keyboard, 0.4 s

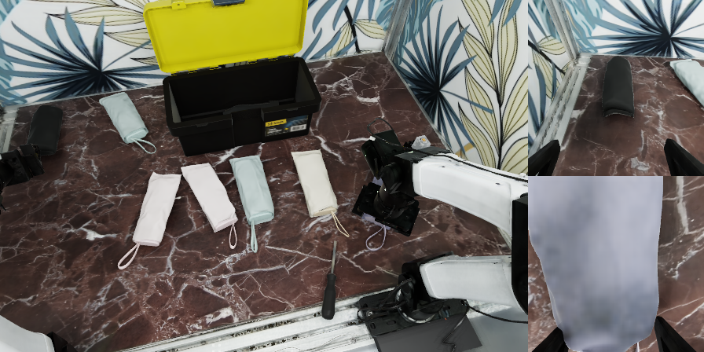R 248 697 351, 9 99 14, 89 -1 -46, 73. L -538 603 456, -24 49 84, 96 -1 29, 93. Camera 722, 0 83 56, 100 0 0

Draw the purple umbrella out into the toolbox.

-
